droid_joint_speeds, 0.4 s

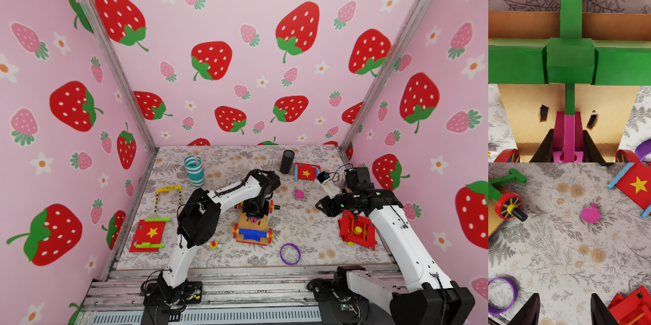R joints 3 63 60 -60 -14 -25, 254 -255 192, 45 26 -85, 51 -86 0, 48. L joints -49 123 103 -73 1 -41, 262 3 70, -4 3 -100, -13 -99 -2, 24. Camera -132 66 863, 67 -2 -74, -2 -100 1

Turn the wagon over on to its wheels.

[0.00, 0.00, 0.00, 0.00, 0.00, 0.00, 0.50, -0.01, -0.01, -0.01, 0.01, -0.01, -0.01, 1.00]
